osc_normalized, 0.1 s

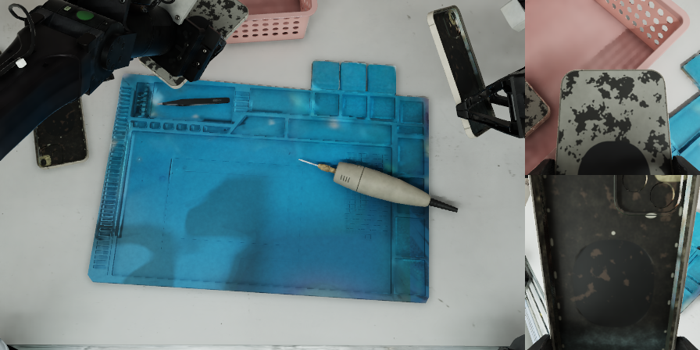R 309 -255 194, 17 75 -64, 51 -62 -60, 70. L 442 77 127, 49 -42 -77, -65 -76 1, 70. Camera -5 -6 859, 32 0 -95, 0 -100 0

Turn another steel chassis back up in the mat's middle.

[-0.023, 0.076, 0.032, 0.056, -0.008, 0.009, 0.32, 0.054, 0.018, -0.001, -0.007, -0.001, 0.058, 0.32]
